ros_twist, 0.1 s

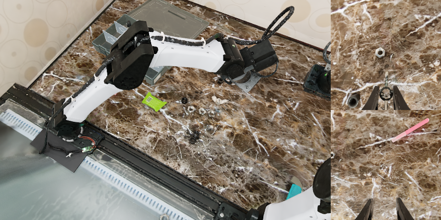R 416 -303 147, 41 0 -91, 1 -100 0, 31. L 426 -117 65, 58 -18 -80, -31 -95 0, 19. Camera -93 -93 696, 40 22 -89, 48 -88 0

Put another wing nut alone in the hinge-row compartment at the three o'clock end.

right_twist: {linear: {x: 0.000, y: 0.000, z: 0.000}, angular: {x: 0.00, y: 0.00, z: 0.00}}
right_gripper: {position: 0.031}
left_twist: {linear: {x: 0.006, y: 0.210, z: 0.081}, angular: {x: 0.11, y: 0.50, z: 0.09}}
left_gripper: {position: 0.006}
